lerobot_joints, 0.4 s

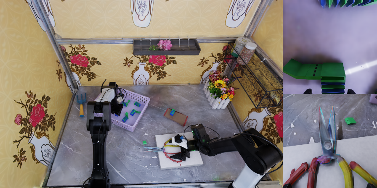R joints 29 101 30 21 -51 -41, 227 -39 41, 1 87 -50, 100 -1 -1, 84. L joints 2 134 107 -60 3 21, 465 312 28, 7 -3 -100, -33 -94 1, 41. Camera -147 113 910, 67 3 -74, 4 -100 0
{"right_j1.pos": 28.9, "right_j2.pos": 100.9, "right_j3.pos": 30.5, "right_j4.pos": 20.9, "right_j5.pos": -50.8, "right_j6.pos": -40.9, "right_grip.pos": 92, "left_j1.pos": 1.9, "left_j2.pos": 134.0, "left_j3.pos": 107.1, "left_j4.pos": -59.7, "left_j5.pos": 2.6, "left_j6.pos": 20.8, "left_grip.pos": 44}

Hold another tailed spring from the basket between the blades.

{"right_j1.pos": 28.9, "right_j2.pos": 100.9, "right_j3.pos": 30.4, "right_j4.pos": 21.1, "right_j5.pos": -50.8, "right_j6.pos": -40.9, "right_grip.pos": 93, "left_j1.pos": 1.6, "left_j2.pos": 134.3, "left_j3.pos": 106.7, "left_j4.pos": -58.8, "left_j5.pos": 2.4, "left_j6.pos": 20.5, "left_grip.pos": 45}
